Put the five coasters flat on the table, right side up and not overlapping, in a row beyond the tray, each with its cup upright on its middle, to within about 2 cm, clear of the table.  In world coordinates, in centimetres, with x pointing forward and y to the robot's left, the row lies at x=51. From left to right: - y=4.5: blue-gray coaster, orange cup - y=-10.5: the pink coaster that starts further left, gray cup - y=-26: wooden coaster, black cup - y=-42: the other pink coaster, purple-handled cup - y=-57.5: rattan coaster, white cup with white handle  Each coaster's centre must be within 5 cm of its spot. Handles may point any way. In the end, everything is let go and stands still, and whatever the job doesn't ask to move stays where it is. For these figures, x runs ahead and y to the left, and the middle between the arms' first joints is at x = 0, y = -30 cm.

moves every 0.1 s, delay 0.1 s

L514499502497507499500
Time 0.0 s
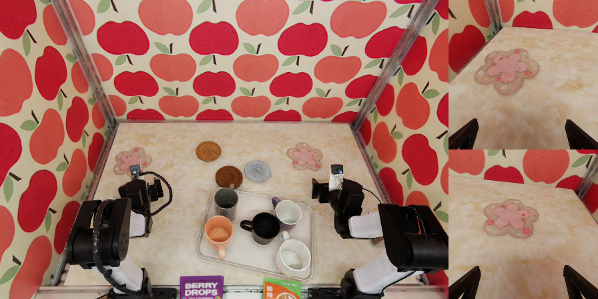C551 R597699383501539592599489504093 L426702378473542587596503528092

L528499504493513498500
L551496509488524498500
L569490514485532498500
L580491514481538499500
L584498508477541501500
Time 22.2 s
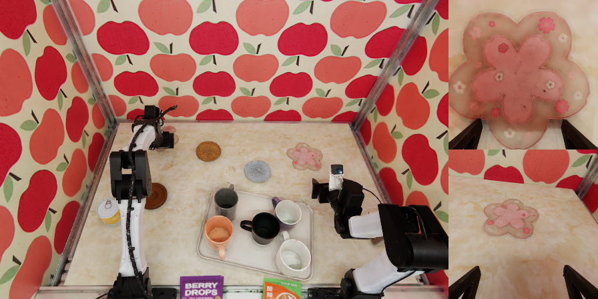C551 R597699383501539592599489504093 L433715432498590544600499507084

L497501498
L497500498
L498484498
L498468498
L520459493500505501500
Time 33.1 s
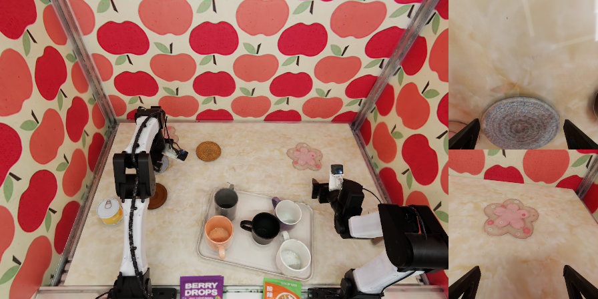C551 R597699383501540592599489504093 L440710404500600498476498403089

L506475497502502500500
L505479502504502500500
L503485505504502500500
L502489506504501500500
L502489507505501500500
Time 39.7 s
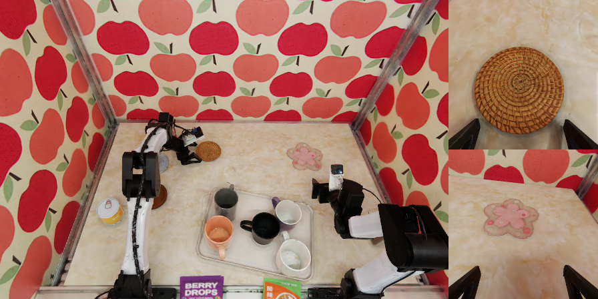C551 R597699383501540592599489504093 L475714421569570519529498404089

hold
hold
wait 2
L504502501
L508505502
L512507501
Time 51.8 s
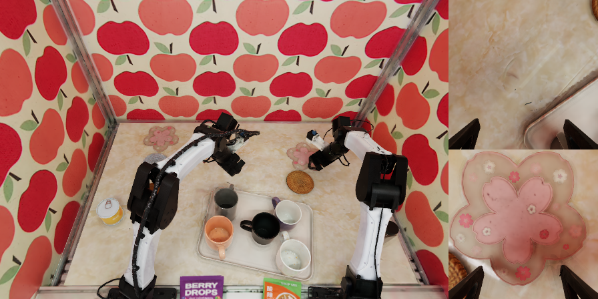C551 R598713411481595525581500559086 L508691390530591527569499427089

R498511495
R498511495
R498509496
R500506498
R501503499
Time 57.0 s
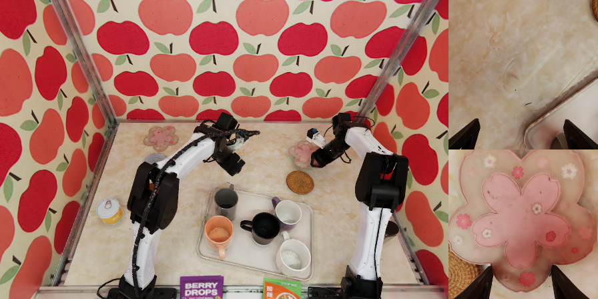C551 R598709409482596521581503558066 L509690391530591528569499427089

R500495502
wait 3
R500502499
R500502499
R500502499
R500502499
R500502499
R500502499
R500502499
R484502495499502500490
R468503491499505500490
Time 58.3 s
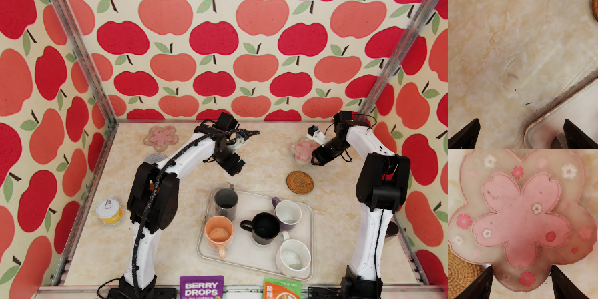C551 R597707410482596523581501558065 L509690391530591528569499427089

R444502486500508500490
R427498486501511499490
R421495488503515499490
R423496490504518499490
R435501492503520499490
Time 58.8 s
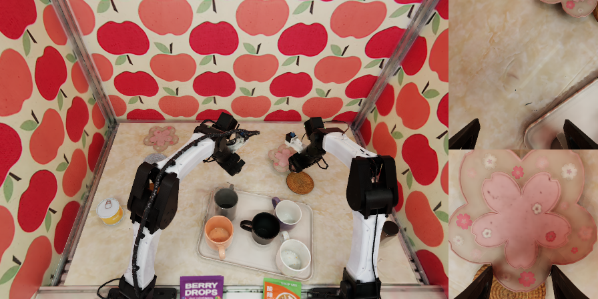C551 R571709401483596521584503555065 L509690391530591528569499427089

R444504493503520499490
R464510497502517498490
R479515500502514498490
R494519503501511498490
R503523504501508498490
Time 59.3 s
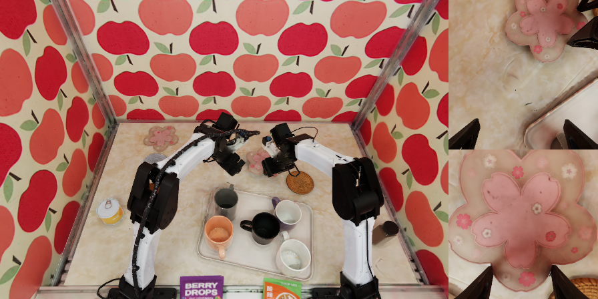C551 R549709396485596525590503543065 L509690391530591528569499427089

R505522504500506497490
R505520504500504497490
R504517504500503497490
R505516503499503497490
R505516501498502497490
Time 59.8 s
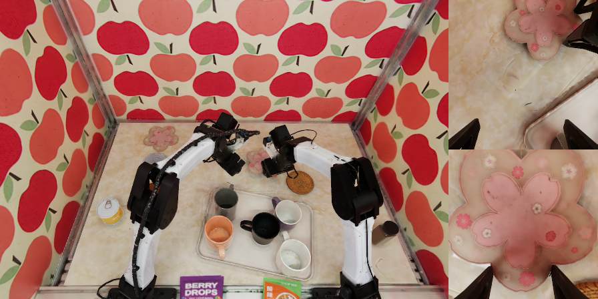C551 R549711397485595528592503539065 L509690391530591528569499427089

R505516501498502497490
R504516501498502497490
R504514501499502497490
R503508501
R502501502
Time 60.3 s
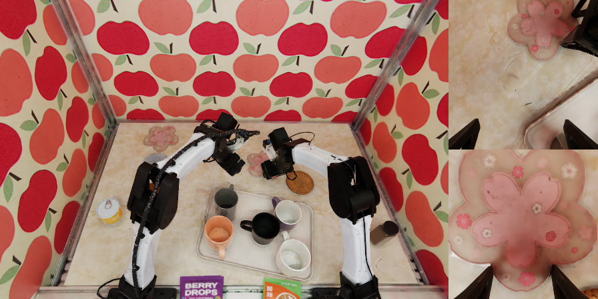C551 R550715397488596526593501538065 L509690391530591528569499427089

R501502500
hold
R500502499
hold
hold
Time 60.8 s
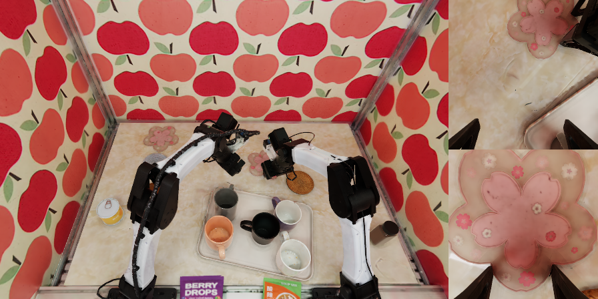C551 R550715398489596527593500537065 L509690391530591528569499427089

hold
R500500499499500500521 L485502494498501502500
R500500499499500500521 L470503489497501503500
R500500499499500500515 L445506480494502506500
L423504473493502508500
R499483499 L412495471494503509500
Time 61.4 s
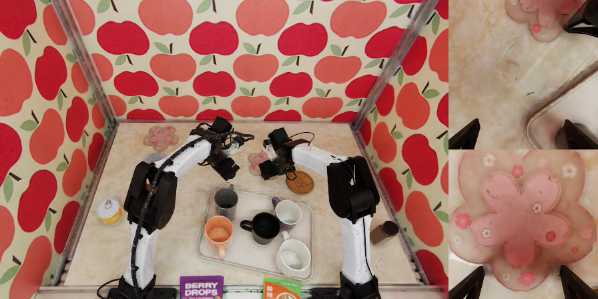C551 R550715398489596527593500537085 L500696387527594522568498426089

R500466499 L411493468495505509500
R499457500 L414497465494507509500
R499452501 L414502462492508510500
R500462498 L414505461491508511500
R501470497 L414505460490508511500
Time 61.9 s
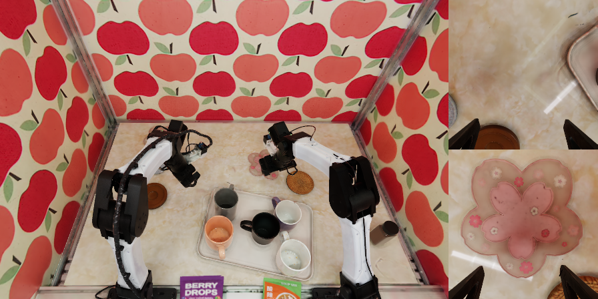C551 R550709398490596525593500537085 L465696378517598514567499426089

R501476497 L415504458491508512500
R500477499503499501500 L416504458491509512500
R499477502504499502500 L425507460491509511500
R498476503505500502500 L435510464492508510500
R498479503504499502500 L457513471493508508500
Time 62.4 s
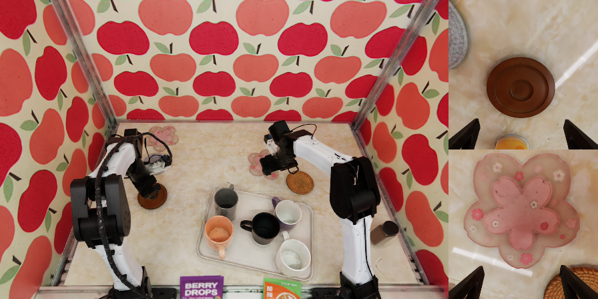C551 R551707397490597523593500537085 L433700367506600504565499424089

R498485503503499501500 L474515477494507505500
R499494502 L487510485497505504500
L492507488497503502500
R501504498 L495505489497501502500
R501504499 L495503489497500501500
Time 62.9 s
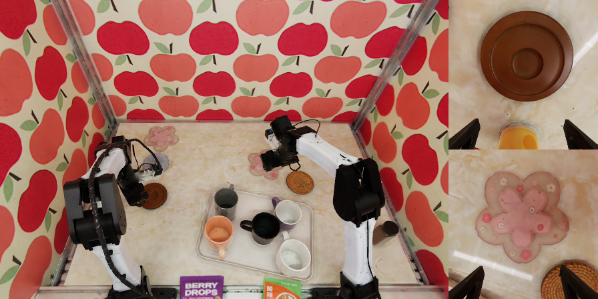C551 R550701398489596527593500537085 L425704362501600501560500420089

R500504499 L496503488497500501500
R500504499 L497503487496500501500
R500503499 L497503487496500501500
R500503500 L497502487496499501500
R500503499 L497501489497499500500
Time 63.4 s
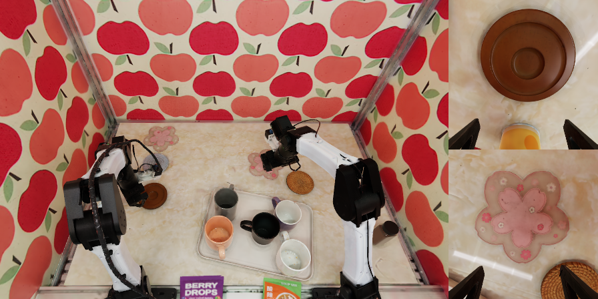C551 R550701398489596527593500537085 L424705362501600501560500420089

R500503499 L498499492
R500503500 L499498495
R501503500 L501497497
R501503500 L501497498
R500503499 L501496499
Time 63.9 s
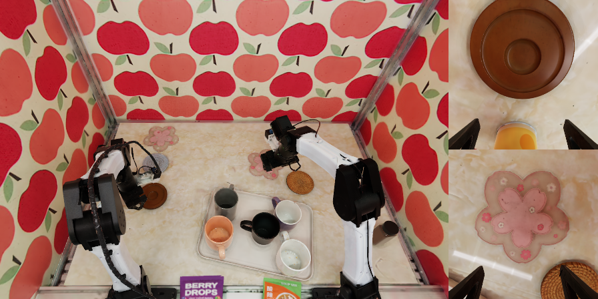C551 R550701398489596527593500537085 L423706360500600499560499420089

R500503499 L500497500
R500503499
R501503500
R500503500
R500503499 L501509493502500498500
R500503499 L502517485503500495500
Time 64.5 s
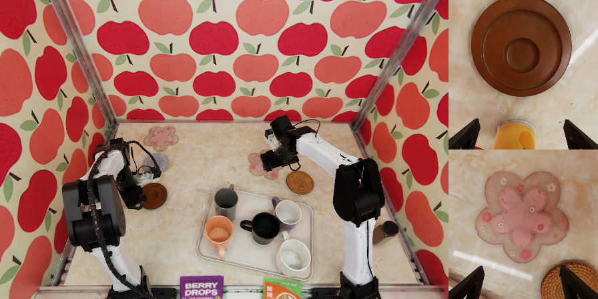C551 R550701398489596527593500537085 L423705359500600499560499420089

R500503500 L503521490503500496500
R500502500 L504518504504501499500
L505514520504501502500
L505515522502501503500
L505517520499500503500
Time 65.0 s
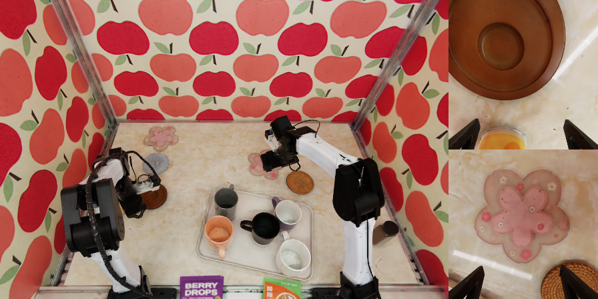C551 R550702398489596526593500537085 L424710355502600499560498420089

L502516519498499504500
L500511517499498504500
L500507515500498503500
L500506511
L500506509
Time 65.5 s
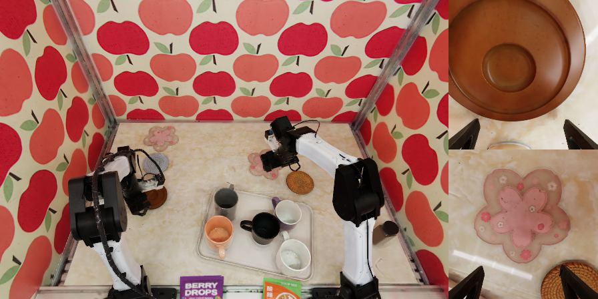C551 R550702398489596526593500537085 L425714358499600496560498420089

L501506508
L501506508
L501506507
L501505506
L500502504
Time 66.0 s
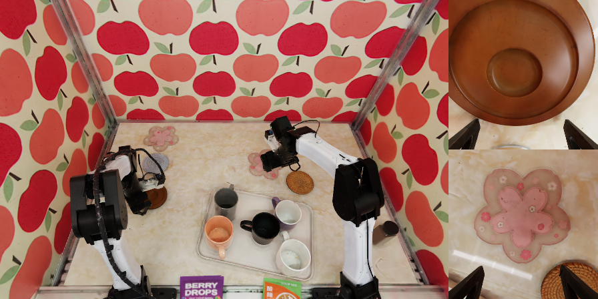C551 R550702398489596526593500537085 L425715359498600496560498420089

L500500503
L500500502
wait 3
L504500502
L508501505
L512501508
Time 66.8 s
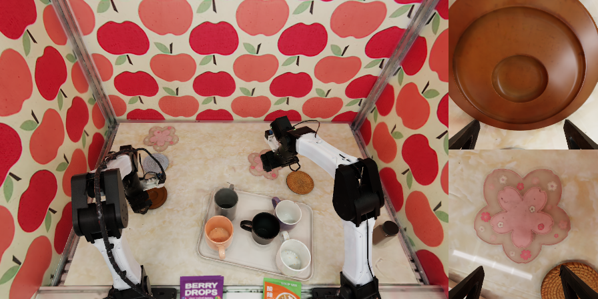C551 R550702398489596526593500537085 L425715361498600497561499421089

L514501509
L516500509500500499500
L517500509501499498500
L522500511501499497500
L526500513501499496500
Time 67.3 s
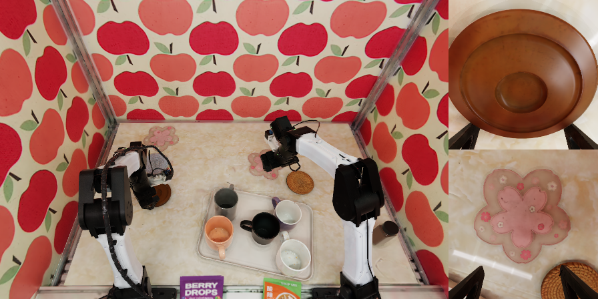C551 R550702398489596526593500537085 L431716366497600498559500420089

L532500517502499495500
L536500518502498495500
L538500518502498494500
L538500519501498494500
L538500518501497494500
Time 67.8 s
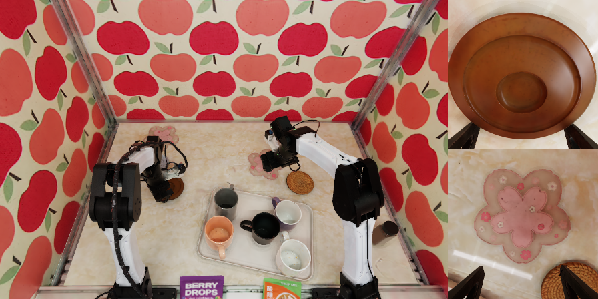C551 R550702398489596526593500537085 L443715374500600501558501419089

L538500517501497494500
L538500516501497493500
L538501517500498493500
L537501517500498493500
L538501517500498494500
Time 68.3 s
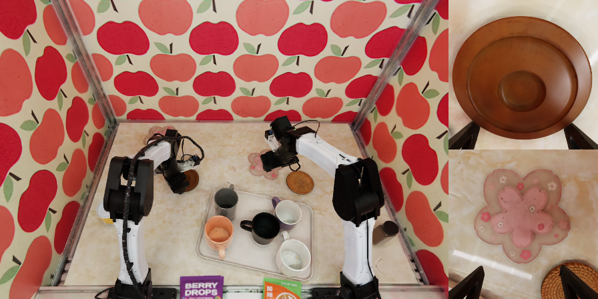C551 R550702398489596526593500537085 L458715383504600505559502419089

L538501515500498494500
L538502515500498494500
L538502515500498494500
L537502515500498494500
L538502514500498494500
